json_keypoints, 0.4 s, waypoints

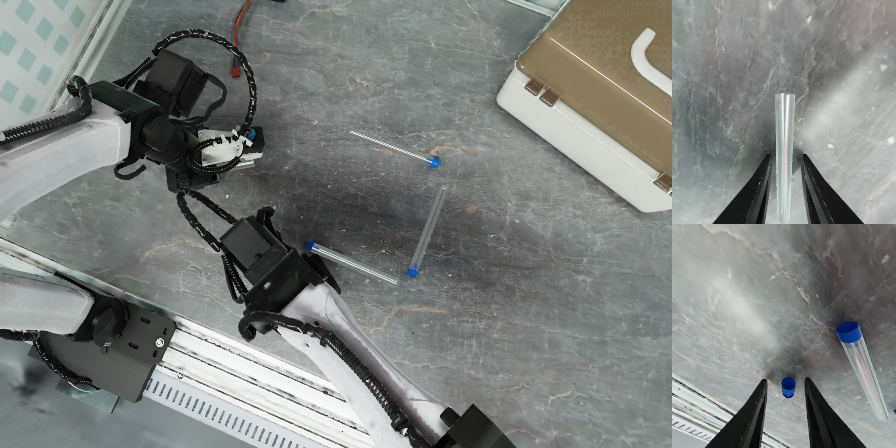R 148 50 23, 0 2 -100, 82 -57 -1, 35. L 272 264 14, 8 -16 -98, -83 -55 2, 33. Camera 155 -5 751, 15 7 -99, 39 -92 0
{"right": {"points": [147.7, 48.1, 143.1, 125.3, 65.7, 23.3, 170.8, 34.4, 22.9]}, "left": {"points": [263.2, 282.9, 132.5, 250.4, 249.6, 14.9, 294.3, 278.8, 13.7]}}

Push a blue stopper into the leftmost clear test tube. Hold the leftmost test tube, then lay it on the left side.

{"right": {"points": [149.7, 46.8, 132.8, 125.9, 61.1, 12.8, 172.1, 30.0, 12.9]}, "left": {"points": [264.8, 285.3, 132.7, 254.4, 250.0, 15.4, 299.2, 279.2, 14.9]}}
